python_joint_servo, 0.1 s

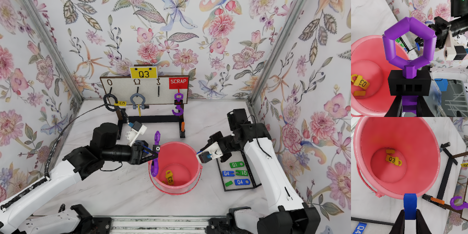R joints 7 71 72 -73 -37 -115, 228 -175 241, 17 63 -76, 75 42 51, 15. L joints -37 63 52 -20 40 -37, 191 22 276, 14 -91 -38, -50 -40 77, 20. Camera -130 -55 880, 64 0 -77, 0 -100 1
right.servo_j([0.120, 1.245, 1.251, -1.269, -0.645, -2.001])
right.gripper.move(0.015)
left.servo_j([-0.654, 1.091, 0.914, -0.344, 0.703, -0.643])
left.gripper.move(0.020)

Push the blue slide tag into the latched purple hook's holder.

right.servo_j([0.196, 1.202, 1.173, -1.074, -0.783, -1.937])
right.gripper.move(0.000)
left.servo_j([-0.594, 1.023, 0.831, -0.231, 0.836, -0.481])
left.gripper.move(0.000)
